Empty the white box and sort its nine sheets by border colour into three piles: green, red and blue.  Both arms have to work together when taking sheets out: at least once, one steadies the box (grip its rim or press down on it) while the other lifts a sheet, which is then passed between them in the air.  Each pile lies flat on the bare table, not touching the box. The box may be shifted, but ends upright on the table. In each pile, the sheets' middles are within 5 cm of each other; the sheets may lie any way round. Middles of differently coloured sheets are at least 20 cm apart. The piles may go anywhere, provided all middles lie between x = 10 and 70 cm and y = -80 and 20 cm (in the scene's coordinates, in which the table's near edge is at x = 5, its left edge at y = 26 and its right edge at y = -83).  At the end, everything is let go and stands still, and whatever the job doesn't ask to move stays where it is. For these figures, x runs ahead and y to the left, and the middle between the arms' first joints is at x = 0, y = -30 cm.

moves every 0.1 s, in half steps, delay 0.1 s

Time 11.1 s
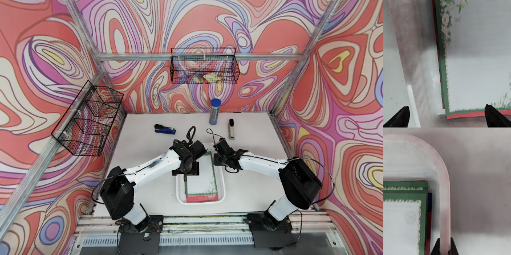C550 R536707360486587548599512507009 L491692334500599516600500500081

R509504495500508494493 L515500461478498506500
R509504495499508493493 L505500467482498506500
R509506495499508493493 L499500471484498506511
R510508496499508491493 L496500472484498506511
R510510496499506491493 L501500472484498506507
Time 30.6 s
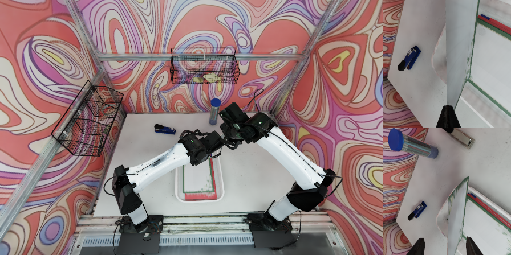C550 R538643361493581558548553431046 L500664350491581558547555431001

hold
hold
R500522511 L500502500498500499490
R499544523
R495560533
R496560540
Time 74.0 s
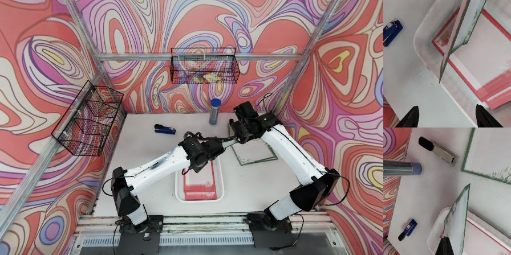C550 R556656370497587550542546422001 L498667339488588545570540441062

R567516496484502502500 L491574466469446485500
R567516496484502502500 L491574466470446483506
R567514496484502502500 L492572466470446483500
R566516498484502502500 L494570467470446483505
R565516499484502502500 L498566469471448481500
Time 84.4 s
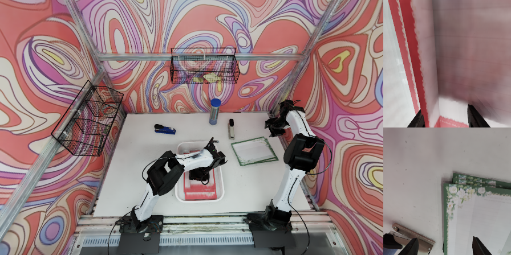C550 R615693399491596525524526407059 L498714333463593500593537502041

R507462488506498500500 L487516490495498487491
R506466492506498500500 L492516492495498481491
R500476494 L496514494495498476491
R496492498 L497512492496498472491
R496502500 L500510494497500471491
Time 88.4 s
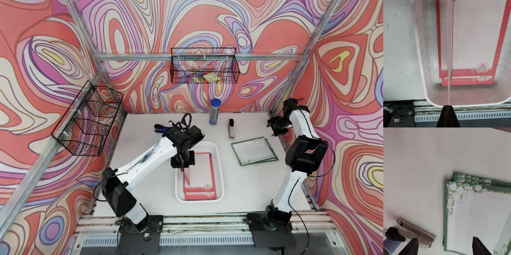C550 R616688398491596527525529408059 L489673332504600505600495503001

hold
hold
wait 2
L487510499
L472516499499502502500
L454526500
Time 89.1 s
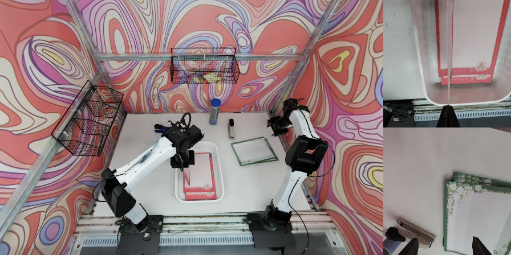C550 R616688398491596527525529408059 L488672332505600505600495503001

L445532503499502502500
L443536506499504502500
L445538507499506502500
L445538507499508502500
L445538507500508500500
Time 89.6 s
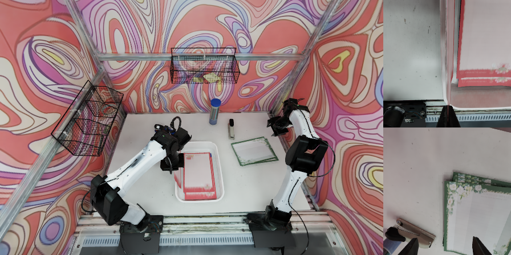C550 R616688398491596527525529408059 L476678331502600502600498505001

L445538507500508500500
L445538507500508500500
L445538507499508502500
L445538507499508502500
L442538508499510502500
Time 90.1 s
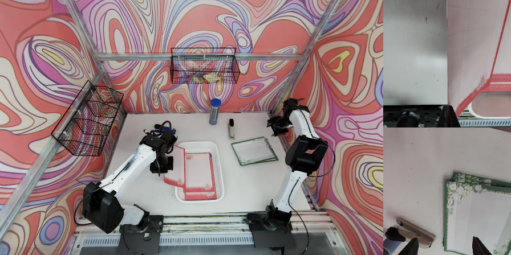C550 R616688398491596527525529408059 L463685331501600500600499505001

L442538508499510502500
L440540507499510502500
L442540508501510503500
L445544507502510501500
L447548508502510501500
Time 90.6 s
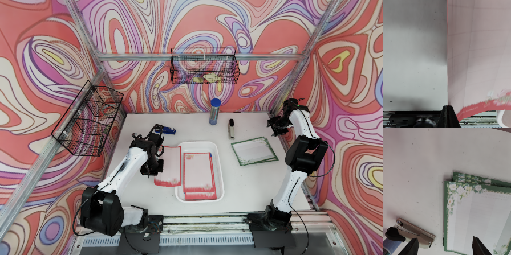C550 R616688398491596527525529408059 L451692330500600497600500505001

L451554508504510502500
L457558510504510502500
L459562511504510502500
L457562514506508502500
L454564515506508502500
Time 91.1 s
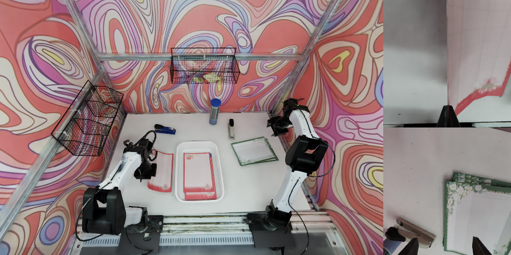C550 R616688398491596527525529408059 L441702329501600497600499503001

L455566514504506502500
L460560513503506503500
L464552513503508503500
L469546513503508503500
L470544509502506501500
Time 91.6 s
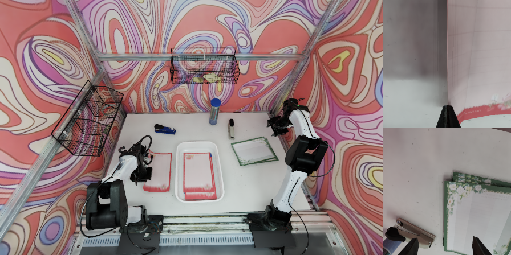C550 R616688398491596527525529408059 L434712330501600498600499503001

L475542507
L482538506
L485534505501504503514
L486532503499504502511
L483526499499502502516
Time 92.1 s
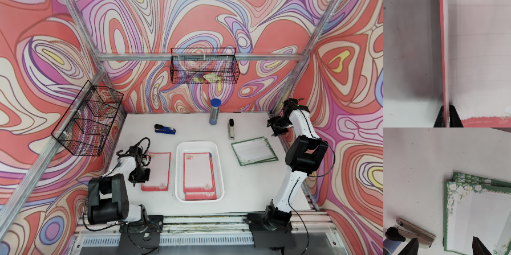C550 R616688398491596527525529408059 L430717331501600499600499501009

L481522499497502501509
L479516498497502501513
L479514498497502501509
L484492497497504501507
L486472498
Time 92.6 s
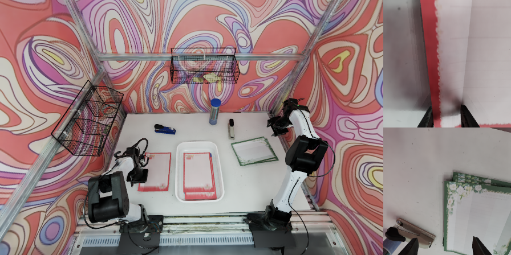C550 R616688398491596527525529408059 L427719331500600500600500502029

L496458498497504501511
L504450502499502502510
L520448498497502501512
L536450491496500500507
L551452491494498500511
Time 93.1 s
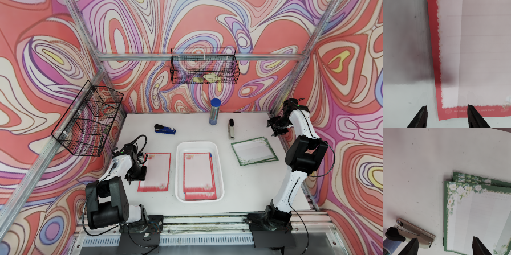C550 R616688398491596527525529408059 L428711332500600501600500499045

L558454492496496500507
L560458491494494500511
L562458492496492500508
L561458493496490500511
L561458495496490500507
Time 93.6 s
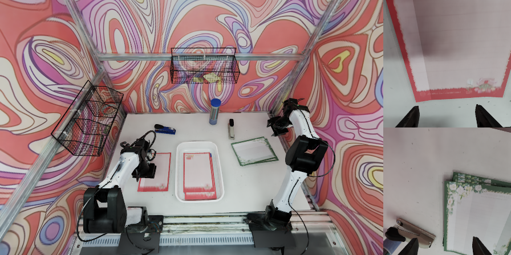C550 R616688398491596527525529408059 L440702332500600500600500496062

L561462495497488501507
L564468492497488503500
L567480489495488502500
L567490489495488502500
L567502489495486502500
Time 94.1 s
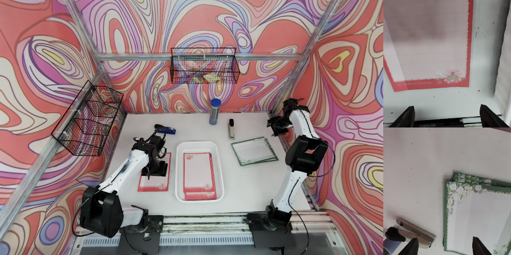C550 R616688398491596527525529408059 L455695331501600501600499496070

L569508490495486502500
L573508492497486503505
L575506497499486502505
L577506498499488502505
L576506500502488501500
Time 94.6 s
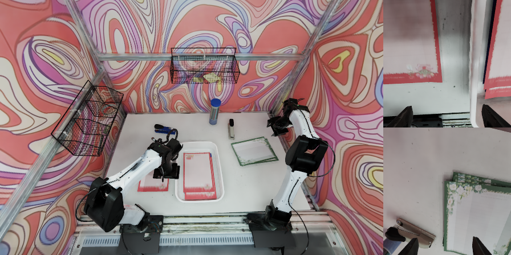C550 R616688398491596527525529408059 L469695328499600498600500497075

L578506500502488501500
L575508501502488501500
L554508505502488501500
L548508505502488501500
L542508503502490501500
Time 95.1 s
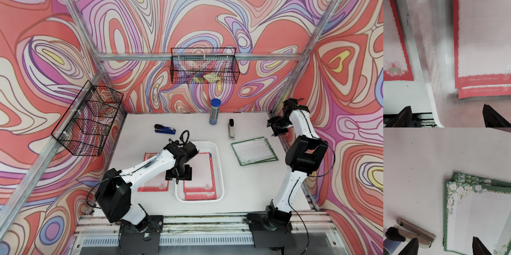C550 R616688398491596527525529408059 L483695326499600499600501499076

L544506503500492500500
L540508504
L528508505
L524508504499496502515
L523508503499496502515
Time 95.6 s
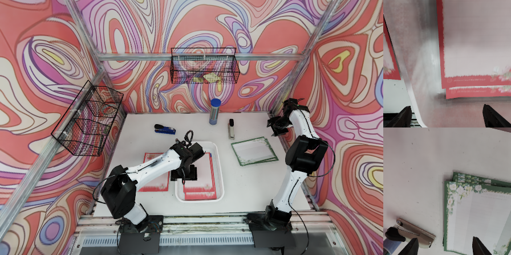C550 R616688398491596527525529408059 L489696326500600499600500502080

L525508502499496502508
L525508502
L525508502
L521508502
L514510502
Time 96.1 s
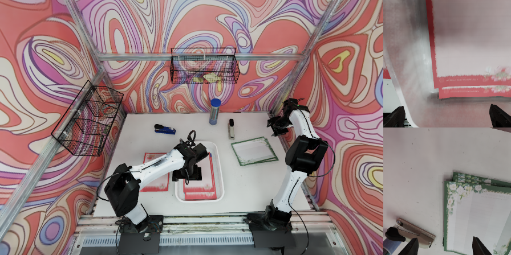C550 R616688398491596527525529408059 L492695326500600499600500503091

L510510502
L507510503
L507510503
L507508503
L507506503
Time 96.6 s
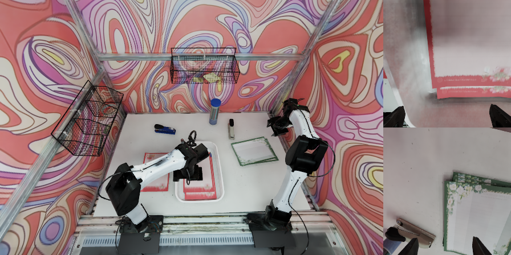C550 R616688398491596527525529408059 L493696325499600499600501503091

L506504502
hold
hold
hold
hold
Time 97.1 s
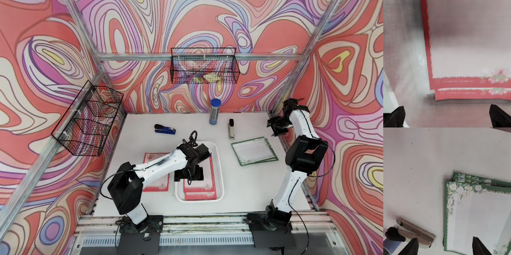C550 R616688398491596527525529408059 L494697326499600498600501504091

L497522512501502509500
L496542524500504520500
L494562524501504518500
L495564517503504512500
L492546508505504504500
L491542505
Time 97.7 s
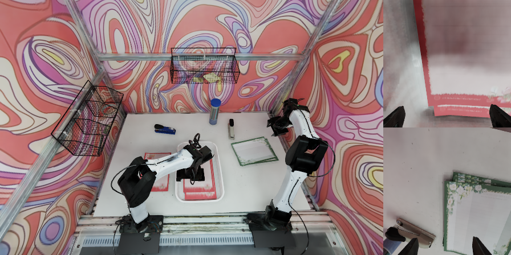C550 R616688398491596527525529408059 L494705328492600497600508504091

L492542503
L491542501
L489534500
L491528501
L491526501
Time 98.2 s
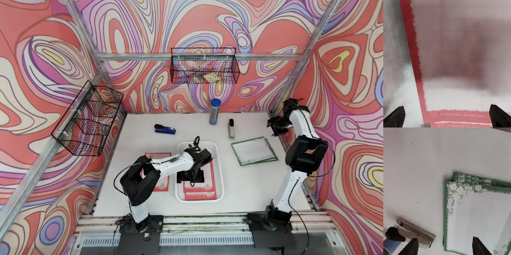C550 R616688398491596527525529408059 L495711329492600499600508504091

L488528497
L486524496
L486522496
L486524496
L484522496
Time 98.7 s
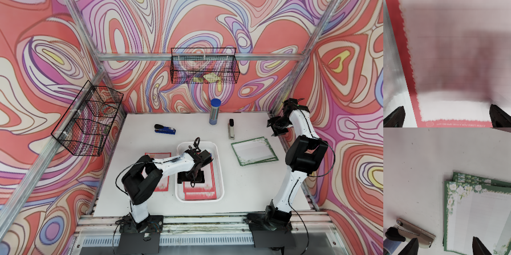C550 R616688398491596527525529408059 L495714329493600499600507504091

L485520494
L485514494
L483514493498502506500
L483514493498502506500
L482514492498502506500
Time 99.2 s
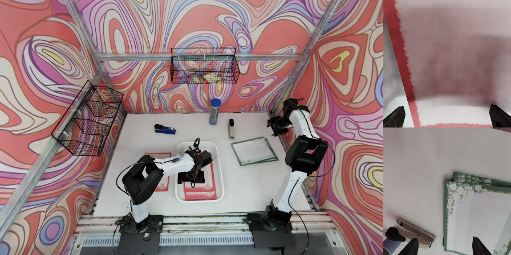C550 R616688398491596527525529408059 L495715330494600500600506504091

L483512493498502506500
L484512491498502506500
L484512491497502507500
L484510491497502507500
L483510493497502507500
L483512493497502507500
L483510493497502507500
L484510491497502507500
L484510491497502507500
L484510491497502507500
L488510493497502507500
L492510492497502507500
L494510493497500507495
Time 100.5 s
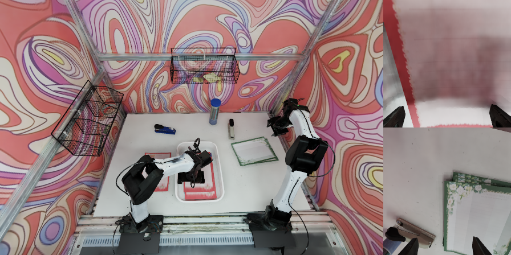C550 R616688398491596527525529408059 L495716330494600500600506503091

L497510492497500507495
L497510492497500512491
L497508492497500516493
L495508491495500522492
L497508492495498522495
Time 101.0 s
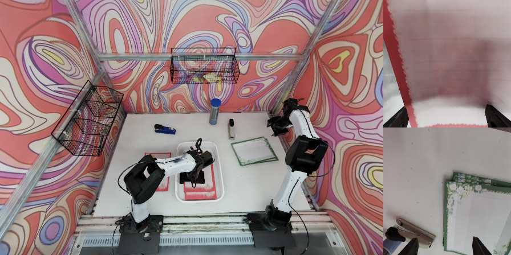C550 R616688398491596527525529408059 L496715330491600501600509501080

L497510492494496524494
L499510491496496524495
L501510492496496524493
L501512492496496524495
L503512493494496524494
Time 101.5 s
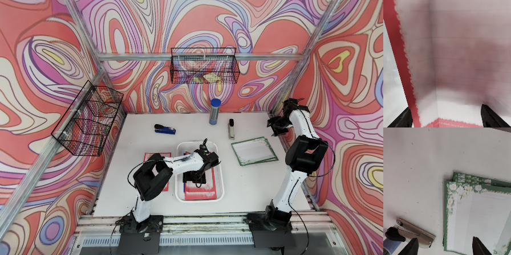C550 R616688398491596527525529408059 L497714330478597501597522501071

L501512492496494524500
L501514492496494520494
L501514492497494518500
L501516492496494514495
L501516492496494514500
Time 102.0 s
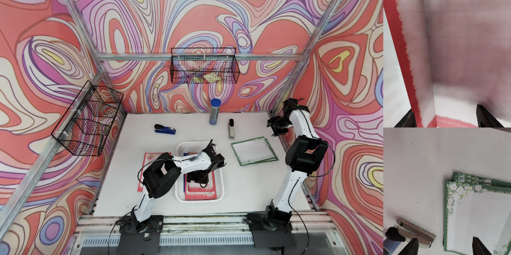C550 R616688398491596527525529408059 L499713330467594501594533500062

L491518492496494509491
L482518490497494507491
L478518491496494505491
L481518490496496500491
L481520490495494496491
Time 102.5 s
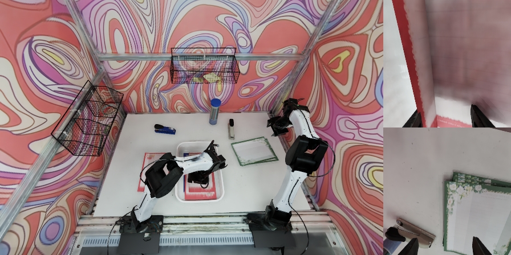C550 R616688398491596527525529408059 L498714330463593501593537500048

L484518491494494493491
L490518493495494487491
L492516494494496484491
L493514495494496478491
L495512496495496476491
